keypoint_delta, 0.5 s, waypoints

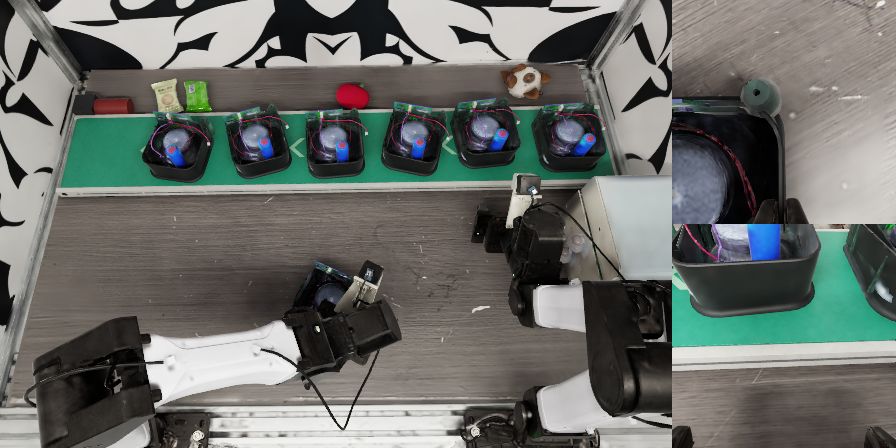R 293 830 395, 6 50 86, 100 -3 -5, 85. L 12 837 195, 22 88 43, 89 1 -46, 3. Camera 881, -2 91 41, 100 2 0

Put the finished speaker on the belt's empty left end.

R500500500 L496452501494501502502501498
